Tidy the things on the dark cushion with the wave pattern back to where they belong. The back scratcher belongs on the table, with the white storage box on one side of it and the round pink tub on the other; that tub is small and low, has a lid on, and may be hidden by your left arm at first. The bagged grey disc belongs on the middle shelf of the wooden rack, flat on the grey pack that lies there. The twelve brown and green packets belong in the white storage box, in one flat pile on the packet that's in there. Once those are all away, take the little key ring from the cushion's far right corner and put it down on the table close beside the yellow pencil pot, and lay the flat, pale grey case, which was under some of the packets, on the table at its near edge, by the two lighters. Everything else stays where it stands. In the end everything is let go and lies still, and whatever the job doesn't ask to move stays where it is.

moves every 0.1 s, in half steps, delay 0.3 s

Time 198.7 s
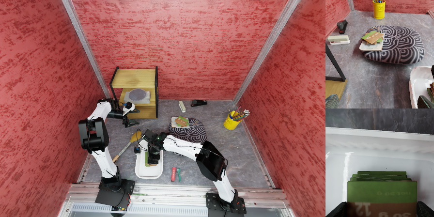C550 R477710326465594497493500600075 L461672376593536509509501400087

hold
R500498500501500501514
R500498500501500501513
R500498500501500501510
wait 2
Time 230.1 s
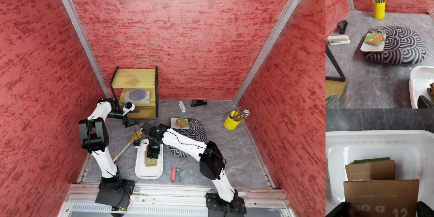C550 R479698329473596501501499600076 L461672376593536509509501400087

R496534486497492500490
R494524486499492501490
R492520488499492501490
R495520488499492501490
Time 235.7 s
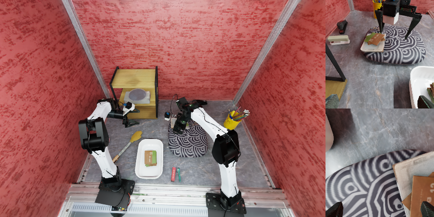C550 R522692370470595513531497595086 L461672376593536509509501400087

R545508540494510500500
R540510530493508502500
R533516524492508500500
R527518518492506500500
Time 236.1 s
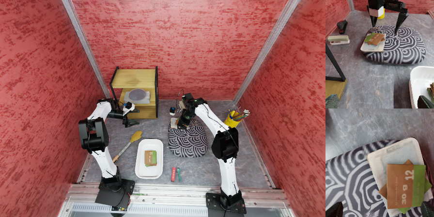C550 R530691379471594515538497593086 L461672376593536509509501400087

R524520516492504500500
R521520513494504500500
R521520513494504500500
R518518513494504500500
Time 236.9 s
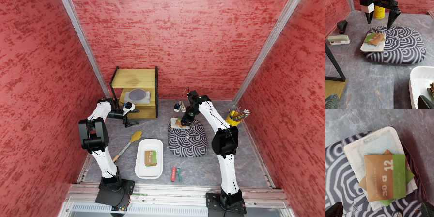C550 R537692385471594516543498590086 L461672376593536509509501400087

R509514502
R507512501
R506512502
R506512502
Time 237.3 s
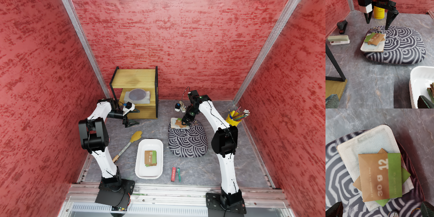C550 R538693386471594516544498590086 L461672376593536509509501400087

R506512502
R506510500
R503506500
hold
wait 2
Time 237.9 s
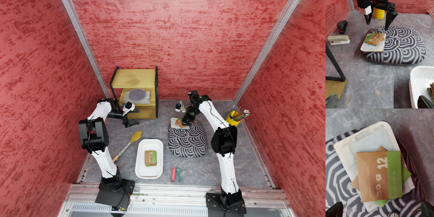C550 R539694386471595514545500590086 L461672376593536509509501400087

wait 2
R488516505498494506500
R478528510495492512500
R471538512495488514500
R476532506495490512500
R481522507499492510500
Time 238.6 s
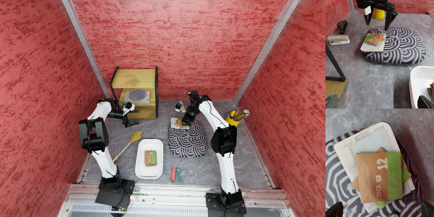C550 R538695387470594514544501590086 L461672376593536509509501400087

R484512509503494508500
R482510511505494507500
R486512509503496505500
R486518506
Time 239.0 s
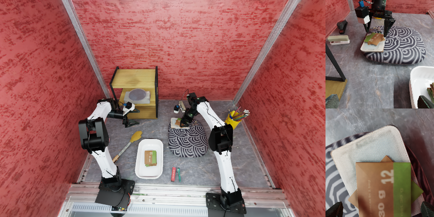C550 R535701387465593508541507591086 L461672376593536509509501400087

R488520505
R486520504
R490520502
R493518499
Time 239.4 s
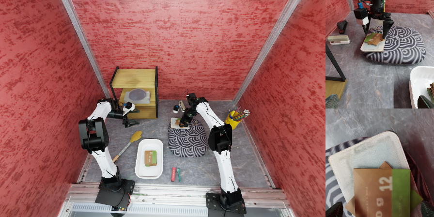C550 R534703389463592509540507591086 L461672376593536509509501400087

R493516496
R493514496
R494512495
R493514493
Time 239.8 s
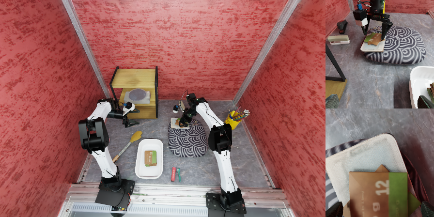C550 R533704390462592510540506592086 L461672376593536509509501400087

R494510495
R494506498
R496502499
hold
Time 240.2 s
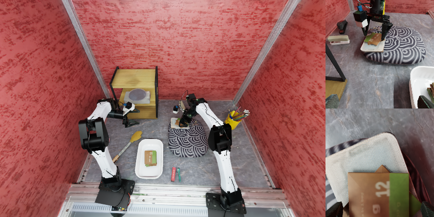C550 R533705389462592510540507592086 L461672376593536509509501400087

hold
hold
hold
hold
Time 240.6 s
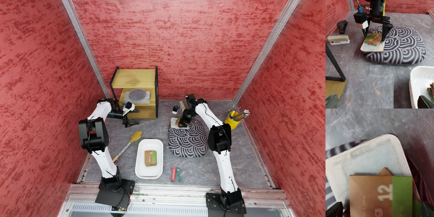C550 R532706389462592509539507592086 L461672376593536509509501400087

R500498500500500500471
R500498500500500500471
R500498500500500500484
R503498500499500499491
R501498499499500499491
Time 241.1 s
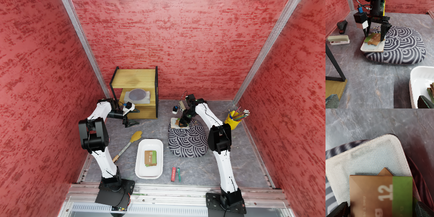C550 R532706389462592509539507592071 L461672376593536509509501400087

R503498500499500499492
hold
hold
hold
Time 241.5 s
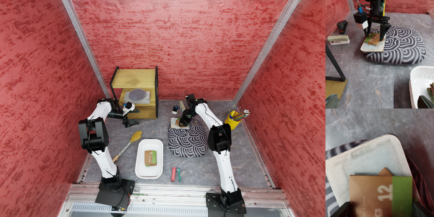C550 R532705389462592509539507592067 L461672376593536509509501400087

hold
hold
hold
hold
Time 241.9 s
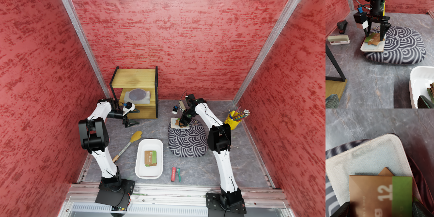C550 R532705389462592508539508592067 L461672376593536509509501400087

R502480504
R502460504503500500490
R501442501506500500490
R501436493
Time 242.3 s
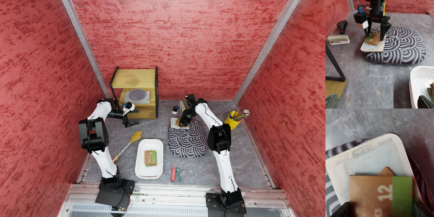C550 R532705389462592508539508592067 L461672376593536509509501400087

R487448472503508500490
R472456453503516500490
R454474435501526499490
R437460441511534502490
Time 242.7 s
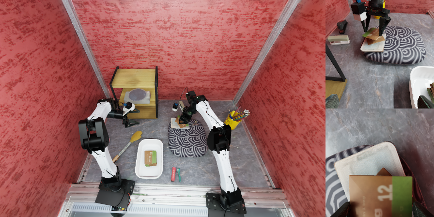C550 R532698390461592511539506592067 L461672376593536509509501400087

R450450475520530505490
R454454483520536505490
R455462481520542505490
R471472482514536502490
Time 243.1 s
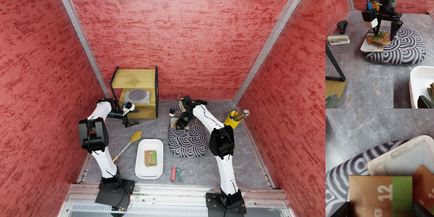C550 R525699376465593507546511588067 L461672376593536509509501400087

R460470473514536502490
R452464473519540503490
R466466478516536503490
R460464470517538505490
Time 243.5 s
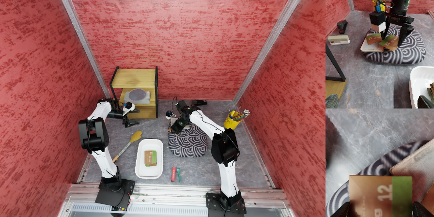C550 R518699370468594514559508581067 L461672376593536509509501400087

R457464470517542505490
R472468478514536505490
R462466471514538505490
R457468467516542506490
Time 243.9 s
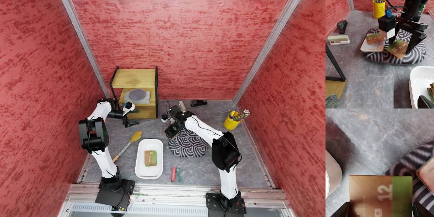C550 R511699363472594520569505572067 L461672376593536509509501400087

R472468475514538505490
R464468468514538505490
R461468465516542506490
R475468477516538506490
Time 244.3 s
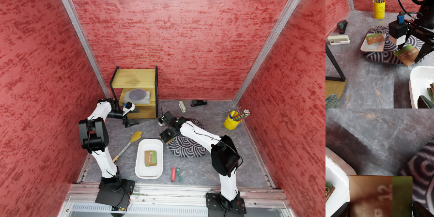C550 R504700355477594524579504562067 L461672376593536509509501400087

R468470466513540506490
R465470464513544506490
R474470475514538505490
R467470468513540504490
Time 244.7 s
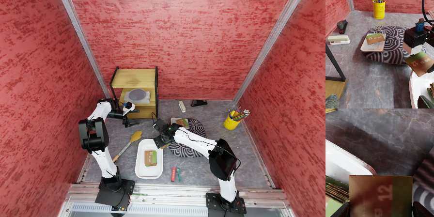C550 R496700347481594528586502551066 L461672376593536509509501400087

R463476467513544504490
R472482478511538502490
R471494466508540500490
R474498463507542498490
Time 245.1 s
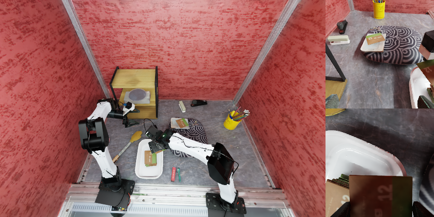C550 R490698339485593533593502538066 L461672376593536509509501400087

R477494474510538498490
R480498474510534498490
R489502479510532498490
R495500490510528498490
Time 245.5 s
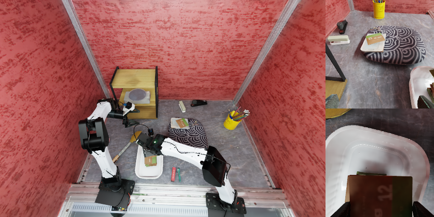C550 R482698332490593535597502524066 L461672376593536509509501400087

R501508499510520498490
R506512508511514499490
R508514515511510499490
R508512515511508499490
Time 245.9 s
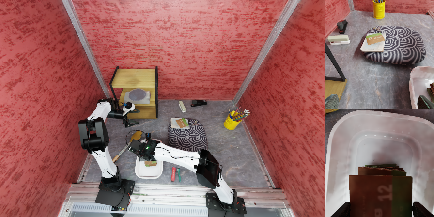C550 R479700326495593536599501513066 L461672376593536509509501400087

R506512514510506498490
R505514512510506498490
R506518514510506498490
R508522512510506498490
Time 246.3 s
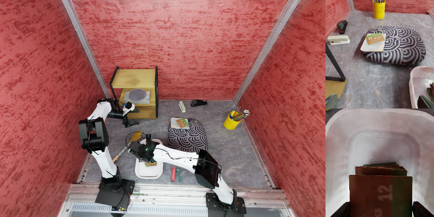C550 R479702326496593536600501510066 L461672376593536509509501400087

R506520514510504498490
R505512512511504499490
R504506514511504499490
R505502512511504499490
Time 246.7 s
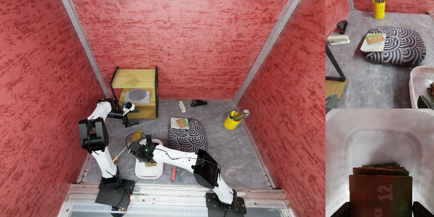C550 R479704326496593536600500509066 L461672376593536509509501400087

R505500512511504499490
R506500511510504498490
R506500511510504498490
R505498510508504500490
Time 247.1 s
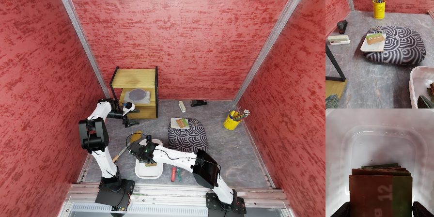C550 R479706326496593537600501509066 L461672376593536509509501400087

R503498505506502500490
R502496504
R499494501
R499494501
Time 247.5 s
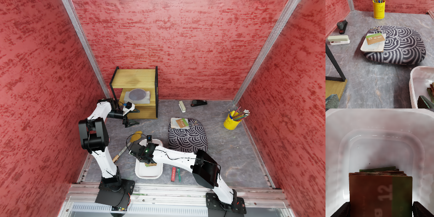C550 R479706328498592540600499508066 L461672376593536509509501400087

R499494499
R499494499
R499494499
R500494500
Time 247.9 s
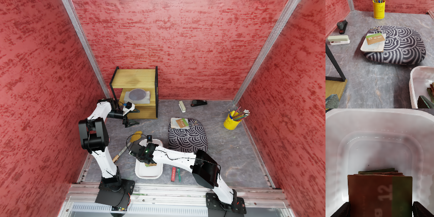C550 R480706328498591541600499507066 L461672376593536509509501400087

R499494499
R499496499
R500496500
R499496499
R499496499
R500496500
R499496499
R500496500
R500496500
R499496499
R500496500499500501514
R500496500499500501514
R500496500499500501510
R500496500
R500496500
hold
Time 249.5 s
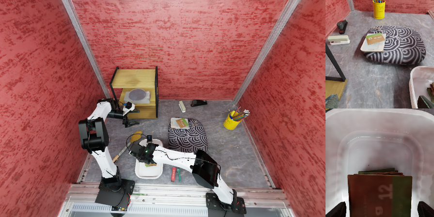C550 R480706328498591541600499507078 L461672376593536509509501400087

R503472503
R504448504
R523442523499496499508
R543448541497492500508
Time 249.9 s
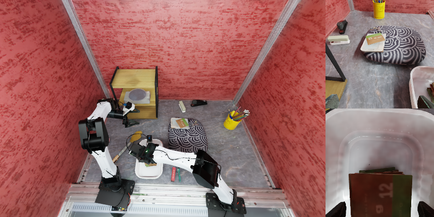C550 R480706328497592540600500507079 L461672376593536509509501400087

R566472559494488495505
R576496565493486493500
R561514552492484491500
R554520545491482492500
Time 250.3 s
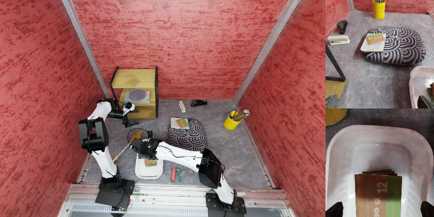C550 R482696331494591540600502508086 L461672376593536509509501400087

R548514551491480495500
R542510546494480498500
R550506552494482498500
R551506554494480498500
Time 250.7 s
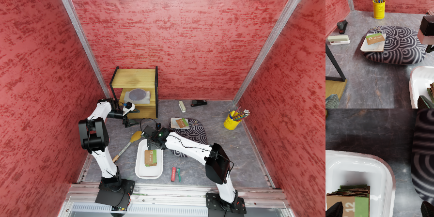C550 R494695341496593536599499512086 L461672376593536509509501400087

R545508548494480498500
R548508551494480498500
R548508554493480499500
R542506549493482499500
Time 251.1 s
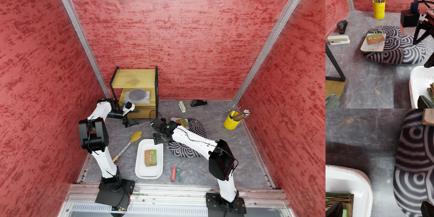C550 R503695350495594533599499517086 L461672376593536509509501400087

R546504554493482499500
R544504556493480499500
R541512550491480498500
R548524551488480495500
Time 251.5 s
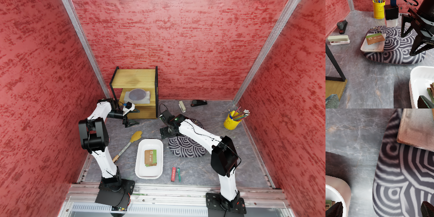C550 R512694359494595530597499522086 L461672376593536509509501400087

R550536552485480492500
R544540547485480492500
R547538547485480492500
R543536541484482494500
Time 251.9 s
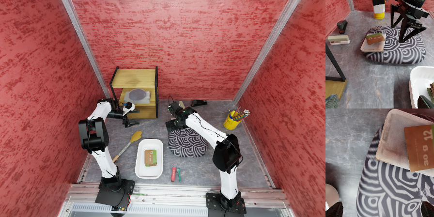C550 R521689368491595530596500528086 L461672376593536509509501400087

R538534539486482495500
R532536531486484495500
R525542520486486495500
R516546515487488496500
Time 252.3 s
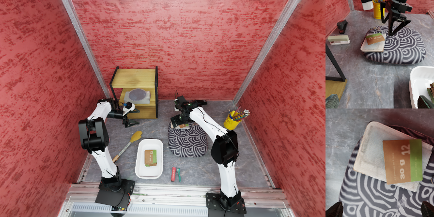C550 R529689377492596527594499533086 L461672376593536509509501400087

R513548512487490496500
R512546513489492498500
R511544515490492499500
R511544515490494499500
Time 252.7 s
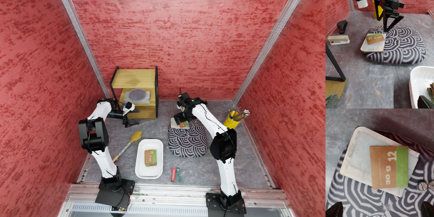C550 R534690381492597525593498537086 L461672376593536509509501400087

R511542515490494499500
R508544515490494499500
R505544510490494499500
R500542506490496499500
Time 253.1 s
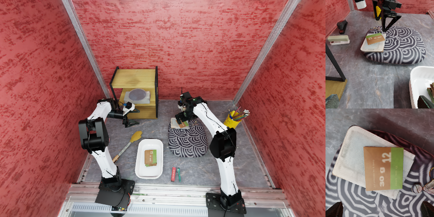C550 R536690383492597523592498539086 L461672376593536509509501400087

R497540503490496499500
R496540504492496500500
R497540503492498500500
R497542503490498499500
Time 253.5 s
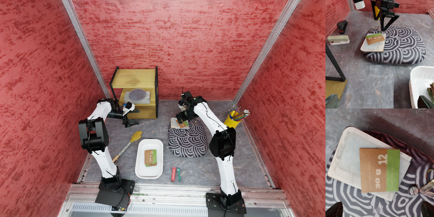C550 R537691384492597523592498540086 L461672376593536509509501400087

R497538503492498500500
R500524503
R500506500
R499494501
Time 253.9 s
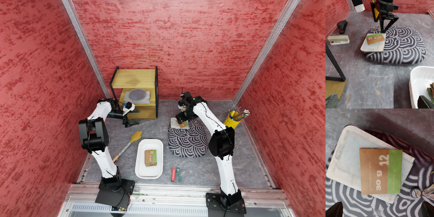C550 R537694384492598520591499541086 L461672376593536509509501400087

R499494501
R499494501
R499494501
R499494501
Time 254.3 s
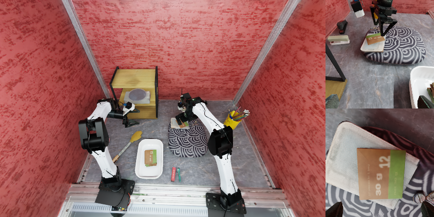C550 R537697384491598518591500542086 L461672376593536509509501400087

R499494501
R499494501
R500494500
R500494500
R500494500
R500496500
R500496500
R500496500
R500496500
R500496500
R499496499
R495510512500502503494
R490522520498504506494
R488532529498506509500
R490542526495506506500
R495560514489506503500
R496562510490506502500
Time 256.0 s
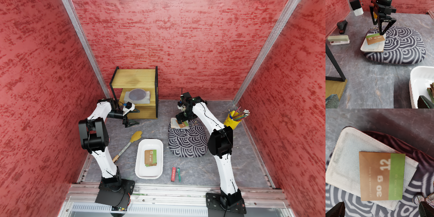C550 R536695386489597520591501542081 L461672376593536509509501400087

R496556507492504500500
R498548509493504502500
R499554504492504500500
R500560503490504499500
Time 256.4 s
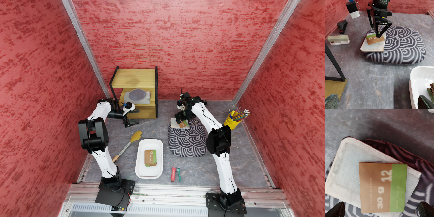C550 R535698388487597520591503541081 L461672376593536509509501400087

R500564503490504499500
R501564501489504498500
R501558499489504498500
R503552497489504498500
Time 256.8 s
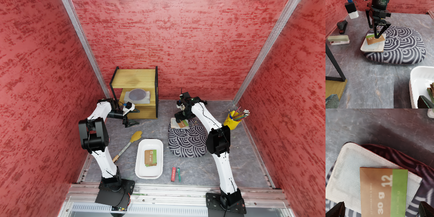C550 R534699390486597521591504541081 L461672376593536509509501400087

R503546497490504499500
R503544497490504499500
R503544497490504499500
R504542496491504498500
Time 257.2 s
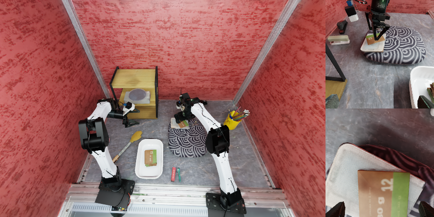C550 R534701390487597521591504541081 L461672376593536509509501400087

R504530496493504499500
R503512497
hold
hold
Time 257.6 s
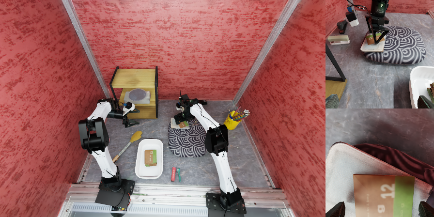C550 R534706390487598517592505540081 L461672376593536509509501400087

hold
hold
hold
hold
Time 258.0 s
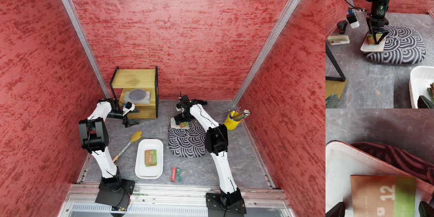C550 R534707389487598517592505539081 L461672376593536509509501400087

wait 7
R500498500501500499477
R500496500501500499477
R500498500500500500487
R499498499500500500491
R499498499500498500491
R499498499500498500492
